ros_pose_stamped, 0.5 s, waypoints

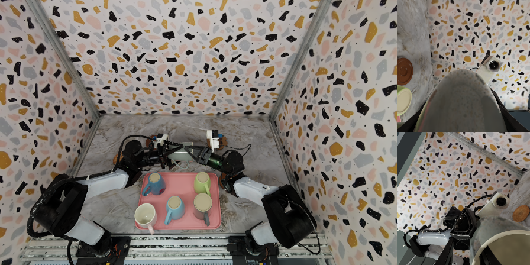R 286 -33 289, 35 91 22, 51 1 -86, 31. L 298 0 244, 23 -97 1, 1 1 100, 80. Camera -137 -56 886, 65 -2 -76, -1 -100 2
right_pose: {position: {x: 0.2860, y: -0.0327, z: 0.2890}, orientation: {x: -0.623, y: -0.039, z: -0.326, w: 0.710}}
right_gripper: {position: 0.0313}
left_pose: {position: {x: 0.2983, y: -0.0001, z: 0.2445}, orientation: {x: 0.700, y: 0.087, z: 0.078, w: 0.705}}
left_gripper: {position: 0.0803}

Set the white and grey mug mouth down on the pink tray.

right_pose: {position: {x: 0.2717, y: -0.0923, z: 0.2792}, orientation: {x: -0.626, y: -0.077, z: -0.366, w: 0.684}}
right_gripper: {position: 0.0322}
left_pose: {position: {x: 0.2967, y: 0.0001, z: 0.2489}, orientation: {x: 0.700, y: 0.080, z: 0.088, w: 0.704}}
left_gripper: {position: 0.0396}
